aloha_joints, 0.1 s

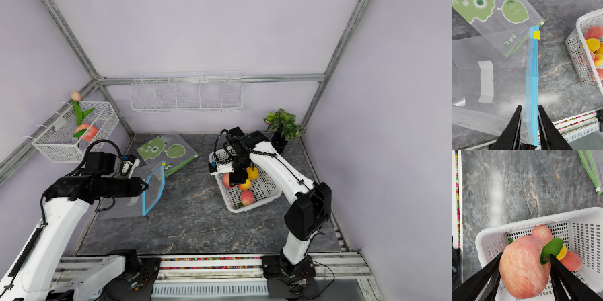R joints 29 104 101 -78 -15 -68, 299 -85 183, 0 31 -95, 99 13 4, 68. L joints 1 62 66 -67 14 0, 247 264 213, 44 -25 -87, -10 -97 22, 21. Camera -52 -61 791, 64 -1 -77, -2 -100 0
[0.013, 1.087, 1.149, -1.161, 0.237, 0.005, 0.23, 0.514, 1.813, 1.759, -1.361, -0.257, -1.184, 0.75]

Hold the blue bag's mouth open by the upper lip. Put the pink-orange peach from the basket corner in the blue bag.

[0.019, 1.089, 1.160, -1.173, 0.255, -0.018, 0.18, 0.554, 1.747, 1.672, -1.148, -0.444, -1.053, 0.69]
